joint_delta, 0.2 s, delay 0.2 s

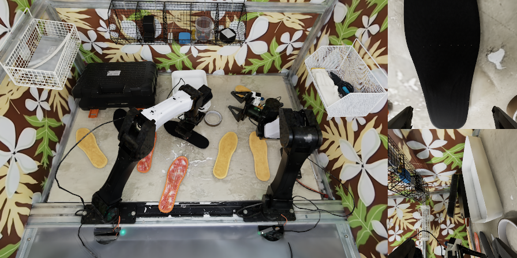R joints -4 117 46 64 -52 90, 459 -195 119, 65 76 -7, -11 0 -99, 84. L joints -43 135 120 -73 0 -99, 347 -6 52, 2 0 -100, 83 -55 2, 88. Camera -147 8 871, 52 -3 -85, -2 -100 2

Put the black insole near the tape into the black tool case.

R500500500500500500501 L493505505485507489499
